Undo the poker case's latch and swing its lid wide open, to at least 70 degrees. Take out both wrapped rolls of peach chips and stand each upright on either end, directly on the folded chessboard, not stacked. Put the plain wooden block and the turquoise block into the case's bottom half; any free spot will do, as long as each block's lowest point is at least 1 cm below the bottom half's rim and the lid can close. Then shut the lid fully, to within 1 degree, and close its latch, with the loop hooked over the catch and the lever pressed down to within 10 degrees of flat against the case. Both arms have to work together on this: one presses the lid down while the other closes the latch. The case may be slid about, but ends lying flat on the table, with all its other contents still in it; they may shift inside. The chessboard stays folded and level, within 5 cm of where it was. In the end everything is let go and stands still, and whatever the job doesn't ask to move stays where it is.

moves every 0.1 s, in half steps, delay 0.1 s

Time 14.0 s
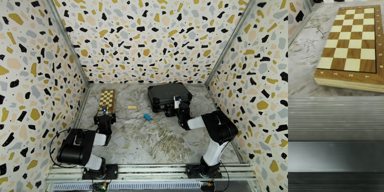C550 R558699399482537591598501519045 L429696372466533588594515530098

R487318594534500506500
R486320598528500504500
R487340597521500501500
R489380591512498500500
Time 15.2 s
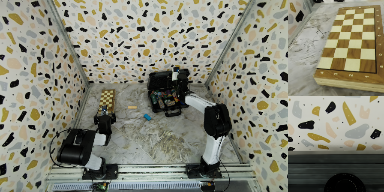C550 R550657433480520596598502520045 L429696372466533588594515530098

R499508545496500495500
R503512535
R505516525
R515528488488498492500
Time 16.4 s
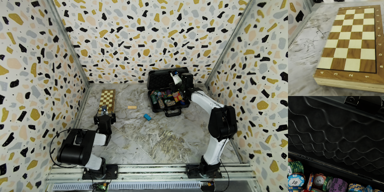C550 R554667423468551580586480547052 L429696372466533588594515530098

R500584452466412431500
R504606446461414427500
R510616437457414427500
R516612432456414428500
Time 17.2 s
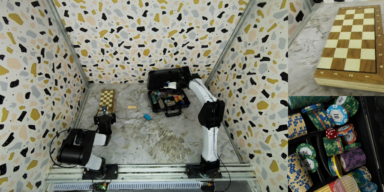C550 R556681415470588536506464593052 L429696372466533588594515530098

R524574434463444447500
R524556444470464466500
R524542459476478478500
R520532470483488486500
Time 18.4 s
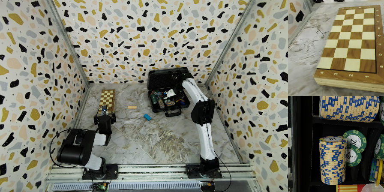C550 R558692406488598513470484594052 L429696372466533588594515530098

R498492503
R498494503
hold
hold
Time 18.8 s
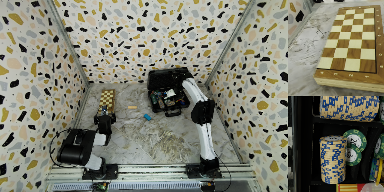C550 R558692406488598513470484594052 L429696372466533588594515530098

hold
R491524503498500492500
R481550507495502485500
R477570506491502480500
R474580500485504479500
R486568496488504482500
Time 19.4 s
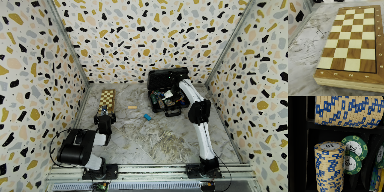C550 R555698408494599511468487594052 L429696372466533588594515530098

R498552496492506487500
R507540493495504492500
R506542494498504496500
R505536496
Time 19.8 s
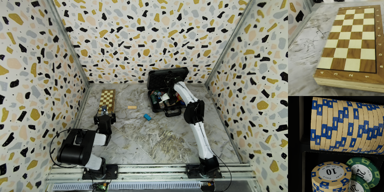C550 R554708407500600506468494595052 L429696372466533588594515530098

R500506507
R499488509504502500493
R499488509500502500493
R499492509500502500494
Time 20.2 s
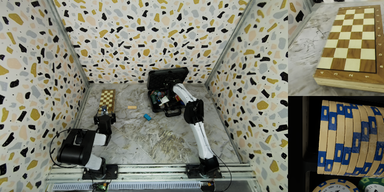C550 R554712407501600505468496595048 L429696372466533588594515530098

R501510498
R504522486492502497500
R505522489492502497500
R505520489492502497493
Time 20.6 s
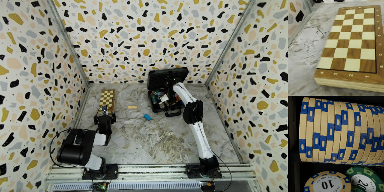C550 R553710409501600506468494595045 L429696372466533588594515530098

R503516492494502498493
R503512492497502498486
R502508497498502499488
R502508497498502499493
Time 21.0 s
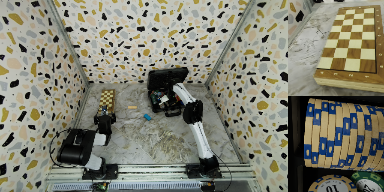C550 R554711408501600505468496595039 L429696372466533588594515530098

R502508497498502499493
R498498496502502501493
R496488495506502502490
R496478495
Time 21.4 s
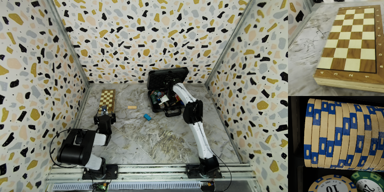C550 R554711408501600506469495595038 L429696372466533588594515530098

R498466496
R499466497
R501466498
R500468504
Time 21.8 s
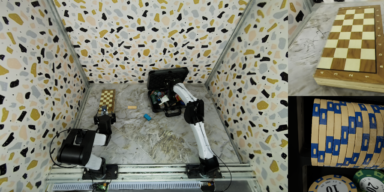C550 R554711407501600505470495595038 L429696372466533588594515530098

R498472506
R498476506
R498476506
R498478506
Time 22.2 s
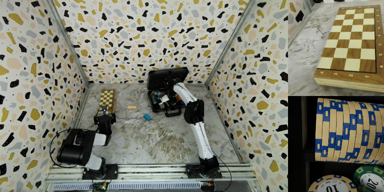C550 R554710407501600505470495595038 L429696372466533588594515530098

R498482506
R500486504
R499490502
R500496500
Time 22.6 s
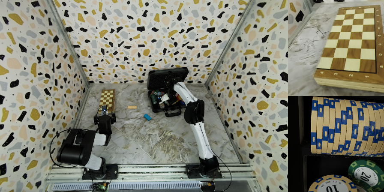C550 R554707408500600507470493595038 L429696372466533588594515530098

hold
hold
R499474497506500502490
R500450496512500503490
R497426491519506508490
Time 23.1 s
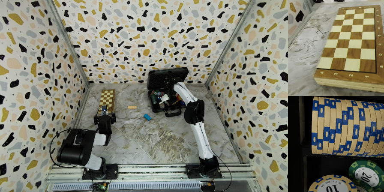C550 R554708407501600506470495595038 L429696372466533588594515530098

R488394497527512513490
R463394495527538525490
R441412488521564537490
R419444471506590549490
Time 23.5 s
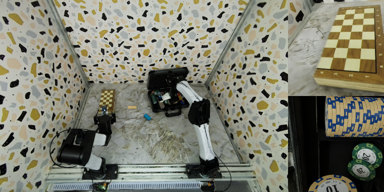C550 R554698404498599513479487597038 L429696372466533588594515530098

R405466460495606559490
R399470461485616564490
R396464466481622566490
R397456471472626565490 L527490491501512498464
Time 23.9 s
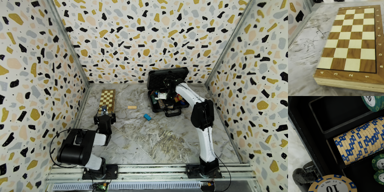C550 R543697395486598511529493596038 L429696372466533588594515530098

R396454469466626564490 L556478484500524496464
R394456465454624561490 L599462469500544493481
R392460456446620558490 L629458460499558490500
R391462455436618551490 L646470452494566491500
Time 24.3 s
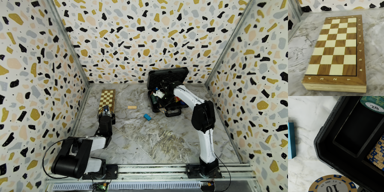C550 R531695388471595507577519561038 L438689370478529593597512519063

R393464452429614547490 L652490446488570492500
R395464453422612540490 L654508443485572493500
R398470455416610534490 L657510442485574493500
R403476459413606524490 L654510443489572491500
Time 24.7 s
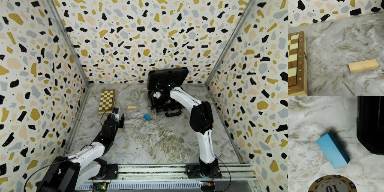C550 R518694380458591497591542502038 L461683363514528595598507483063

R407486459407602518490 L653504444494572491500
R423496464416586515490 L625494457498558489500
R437498469427570513490 L601488470500546488500
R457494482452546512490 L564474486505528489500
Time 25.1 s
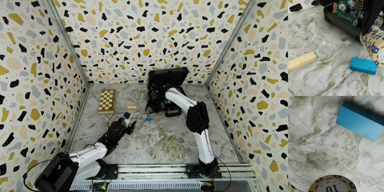C550 R507693375450586486576536447038 L482687354545534582587503451063

R468490491471526512490 L540464497509516489500
R475490498484512514490 L524462504509508489500
R477490499490506512490 L516466505508506491500
R477492499494502513490 L516470505507506493500
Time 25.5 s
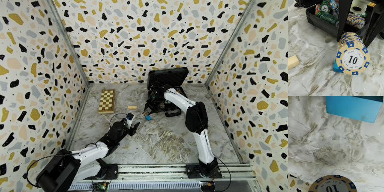C550 R506693373448584483567528431038 L486687353552533579583501445063

R478492500494500513490 L514470504507504493500
R480492501497500512490 L511474505506502494500
R483494504499500509490 L507484504
R489496502501500506490 L504494500
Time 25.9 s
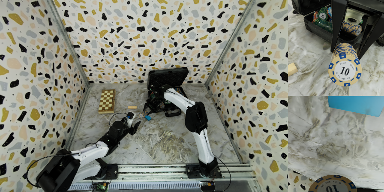C550 R504692373445581481565528430038 L488683353554530579582500443063

R494498501
hold
hold
hold
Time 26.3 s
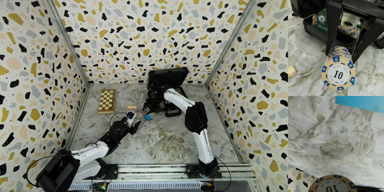C550 R503692373443580482564530430038 L488683353555529579582500443063

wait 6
L512510518
L528520535
L536518544
L533504545507500497500
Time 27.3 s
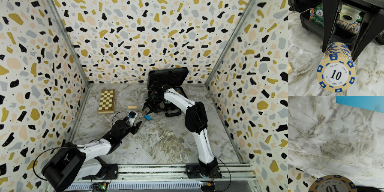C550 R502692373443580482565530430038 L491687356555533577582500442063

L528486542512498493500
L524484537512498493500
L522488533509498494500
L519490534507498497500
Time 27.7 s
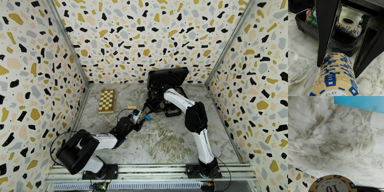C550 R503692373443580481565530430038 L495689362555532577582500442063

L511492524507498497500
L506492513
L500494504
L498496503
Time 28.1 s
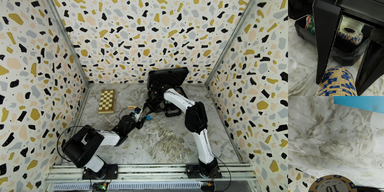C550 R503692373443580481565530430038 L498689365555530578582500442063

hold
hold
L497502501500500500492
L497502501499500502492
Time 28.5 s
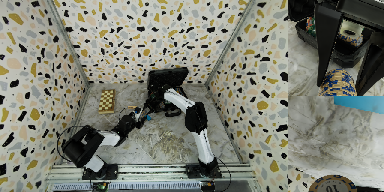C550 R503692373443580481565530430038 L498688366555528578582500442061

L497504501499500502484
L498502499499500502484
L498502499499500502484
L498502499499500502485
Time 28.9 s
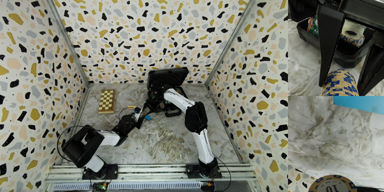C550 R503692373443580481565529430038 L497688366554528579582500443041

L499502497499502502488
L501502498499502502492
L502502497499502502492
L502502497499502502492
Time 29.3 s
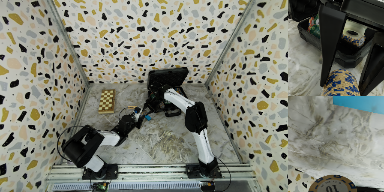C550 R503692373443580481565529430038 L497688366554528579583500444040

L502502497
hold
hold
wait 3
R499498502500500500514
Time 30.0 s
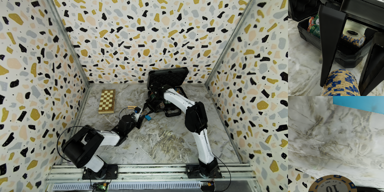C550 R503692373443580481565529430038 L497688366554529579583500443040

R499498502500500500508
R499498502500500500505
L501482506507500493490
L502472508511498490490
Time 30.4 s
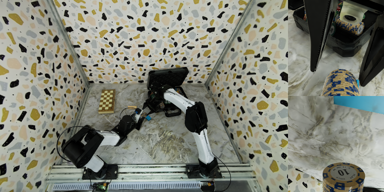C550 R503692373443580481565530430047 L497692364554535576582501442040

L502472508511498490490
L503474507511498490490
R501502498498500499515 L500478507508498491490
R502504497498500499515 L501484506506498494490
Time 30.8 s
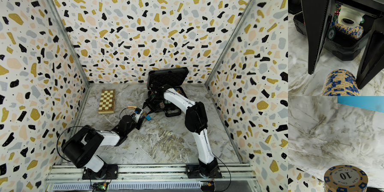C550 R502691373443580482564531430049 L497690365555532577581501442040

R502506497498500499509 L501488506503498495490
R502506497
R502506497 L497504501
R502506497 L497506501
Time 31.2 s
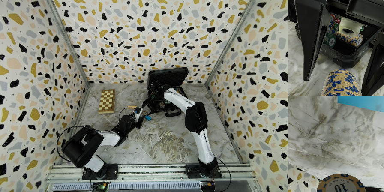C550 R502691374443580482564531430061 L498688365555528578582500442040

R521490509 L498506499
R538476522 L498506499
R552460534506494499500 L490484489
R563456546511490498500 L481462481
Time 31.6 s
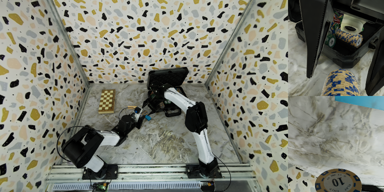C550 R504688374443580482565531430061 L498688365555528578582500442040

R568478549530474494500 L451448495485492505490
R568504542546458484500 L425446513477484506490
R576526549563448469493 L391466546456472512490
R582524565578442460493 L376484563440468516490
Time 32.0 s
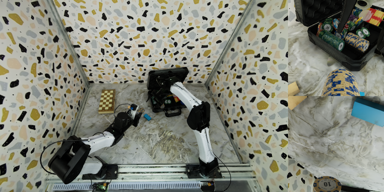C550 R513680382444582490571542444060 L490678367550531581585498448040

R595526585583438446494 L366500563429466518490
R608526598583436435500 L364512555423468517490
R612532603573432428500 L368532546418470516490
R610542607562428423500 L368546538415470514490
